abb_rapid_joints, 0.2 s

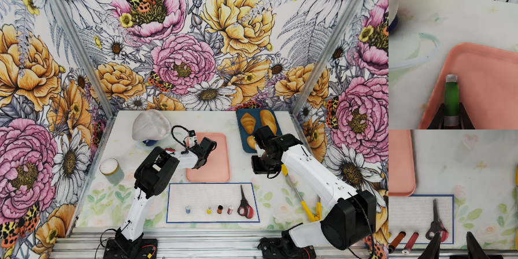R joints 20 83 72 -69 3 20, 260 -219 150, 17 0 -99, -1 -100 0, 33. L joints -39 129 80 -4 -40 -41, 468 67 18, 76 21 -62, 27 -96 0, 18. Camera -131 53 886, 65 0 -76, 0 -100 -1
T_ROB_R: MoveAbsJ [20.0,83.2,71.5,-69.3,3.2,20.0], vmax, fine, tool0;
T_ROB_R: g_MoveTo 33.1;
T_ROB_L: MoveAbsJ [-38.5,129.1,80.2,-4.0,-39.7,-40.5], vmax, fine, tool0;
T_ROB_L: g_MoveTo 17.5;

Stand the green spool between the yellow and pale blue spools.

T_ROB_R: g_MoveTo 33.6;
T_ROB_L: MoveAbsJ [-38.6,127.4,81.1,-6.4,-40.0,-40.6], vmax, fine, tool0;
T_ROB_L: g_MoveTo 14.5;
